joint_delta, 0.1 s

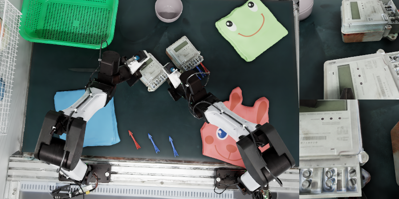R joints 34 114 58 11 -6 -6, 384 -15 28, 50 49 -71, 69 -73 -1, 16. L joints -15 112 56 15 31 26, 429 98 64, 48 -67 -57, -82 -58 -2, 0. Camera 175 59 940, 13 1 -99, 4 -100 0

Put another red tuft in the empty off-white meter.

R500480500481495498501 L500503497487498495500
